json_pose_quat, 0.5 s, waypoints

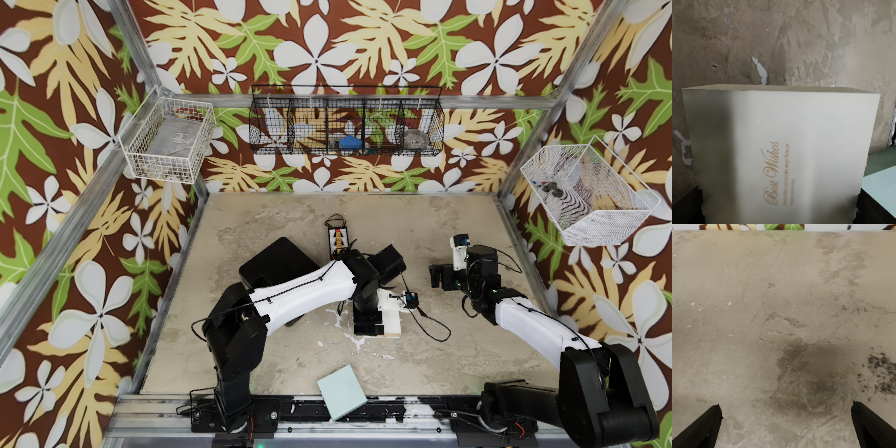R 353 -253 100, 75 10 -66, 10 -99 -5, 94. L 202 -23 121, 1 -21 -98, -100 2 -2, 90. Camera -117 67 883, 63 0 -78, 0 -100 0
{"right": {"position": [0.353, -0.253, 0.100], "rotation": [0.041, -0.909, -0.036, -0.412], "gripper": 0.094}, "left": {"position": [0.202, -0.023, 0.121], "rotation": [0.071, 0.694, -0.711, 0.081], "gripper": 0.090}}

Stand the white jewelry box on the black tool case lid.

{"left": {"position": [0.312, 0.147, 0.148], "rotation": [0.051, 0.838, -0.537, 0.081], "gripper": 0.088}}
